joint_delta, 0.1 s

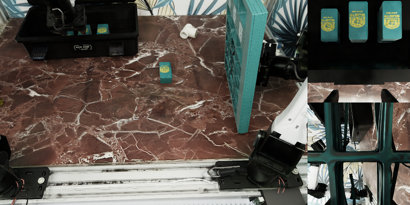R joints -34 107 55 -79 -77 -42, 277 -293 137, 42 89 -17, -10 -14 -98, 50. L joints -19 107 88 -45 -10 -19, 437 186 134, 44 2 -90, 4 -100 0, 55. Camera -201 -38 563, 62 -3 -78, -4 -100 1

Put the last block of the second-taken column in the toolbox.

R498496505521564453457 L443456461486463425501
